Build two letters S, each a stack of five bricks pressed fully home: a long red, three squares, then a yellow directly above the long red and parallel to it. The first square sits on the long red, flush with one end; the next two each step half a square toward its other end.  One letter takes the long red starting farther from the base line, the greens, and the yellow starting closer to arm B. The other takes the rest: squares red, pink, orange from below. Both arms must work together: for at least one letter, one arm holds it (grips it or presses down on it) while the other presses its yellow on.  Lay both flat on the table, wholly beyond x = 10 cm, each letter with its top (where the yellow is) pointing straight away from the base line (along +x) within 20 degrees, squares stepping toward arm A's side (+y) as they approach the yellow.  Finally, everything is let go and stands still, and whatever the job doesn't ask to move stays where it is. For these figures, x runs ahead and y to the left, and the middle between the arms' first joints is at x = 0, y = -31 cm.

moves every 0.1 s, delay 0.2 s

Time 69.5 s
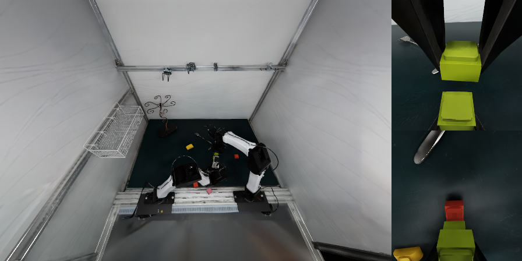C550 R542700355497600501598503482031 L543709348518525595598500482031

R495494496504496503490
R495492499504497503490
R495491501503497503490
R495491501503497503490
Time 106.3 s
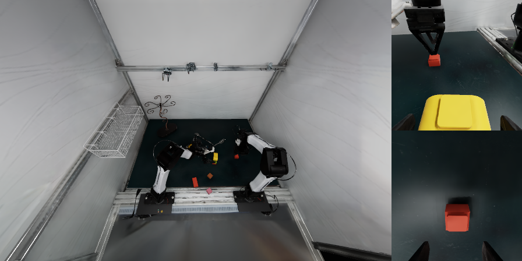C550 R588708357497600500600503500055 L541700346595525480480498402092

L504499502
L504499502501498500460
L503499502501499500460
L502499501501499500460
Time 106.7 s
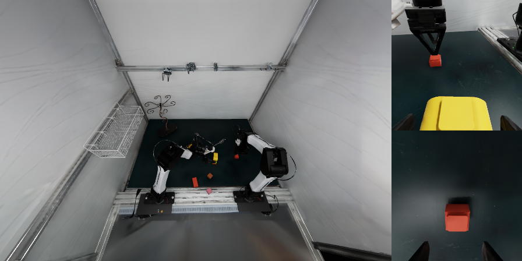C550 R588708357497600500600503500055 L542700346595525481481499402083

L501499501501500500460
L500499500500500500460
L500499500500500500460
hold
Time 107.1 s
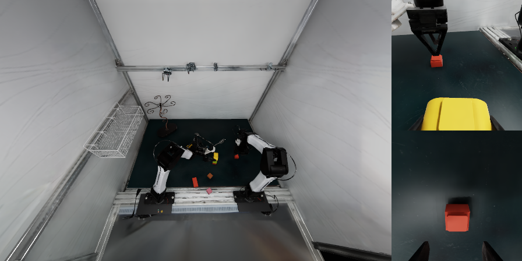C550 R588708357497600500600503500055 L542700347595526482481499402063

hold
L500489500
L500479499
L498465499500499501490
L496452498501497502490
L491451498503493505490
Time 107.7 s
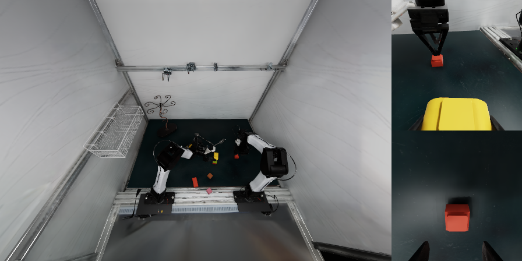C550 R588708357497600500600503500055 L543700347595527482482498402063

L487459498503489508490
L481478497501485514490
L477495495499482518490
L473506494497480520490
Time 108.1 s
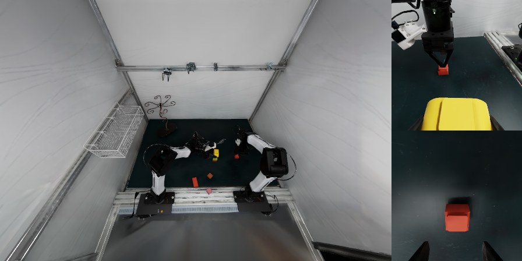C550 R588708357497600500600503500056 L541684348594532492491501400063

L470510493496479522490
L468510495496478522490
L467507496495477521490
L466507495494476521490
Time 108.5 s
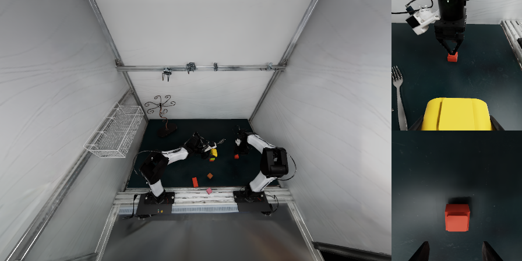C550 R588708357497600500600503500056 L537684347588546506507500400063

L465508495493476521490
L465508495492476521490
L465504497492476520490
L467497498492476518490
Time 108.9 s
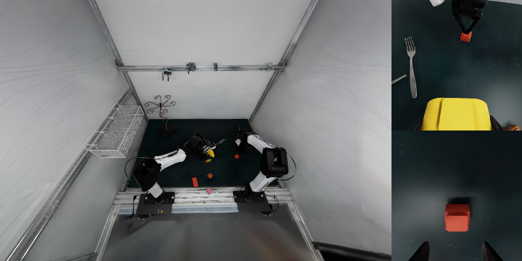C550 R588708357497600500600503500056 L530686345575563520527499404063

L467493498492476517490
L466493497491476516490
L465495495490476516490
L464500494489476516490
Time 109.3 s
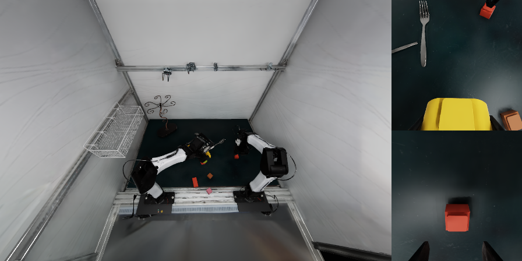C550 R588708357497600500600503500056 L523688345556578528547498412063

L464505493488476516490
L464513492486476516490
L464519491485476517490
L464522490483477516490
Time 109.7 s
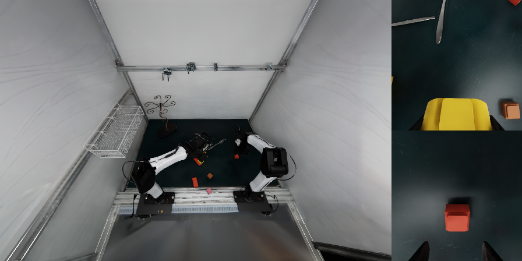C550 R588708357497600500600503500056 L517686345539587530565497424063

L464521490483477515490
L465518490483477514490
L464517491483476513490
L464517491482476512490
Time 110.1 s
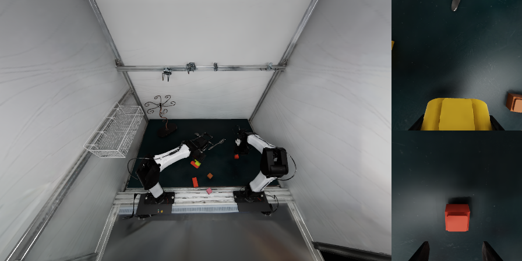C550 R588708357497600500600503500056 L510693344522595522579496439063

L464516490482477512490
L465516488480477510490
L467515486480478509490
L467515484479478508490
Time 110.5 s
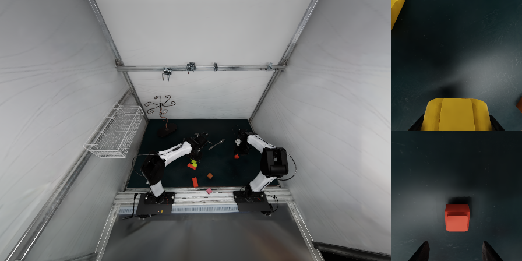C550 R588708357497600500600503500056 L502698344509599511591497459063

L468515483478478507490
L470515483478479506490
L471514482478479505490
L476515482481483504490
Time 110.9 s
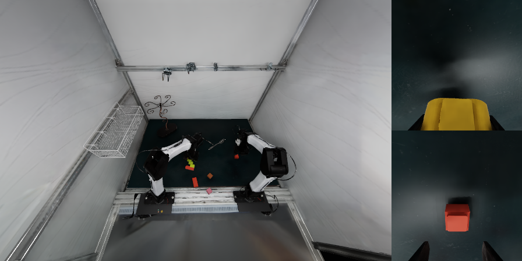C550 R588708357497600500600503500056 L494704344503600496598496480063

L480516482484487503490
L485513482487492503490
L487515482489495503490
L489515484491497503490
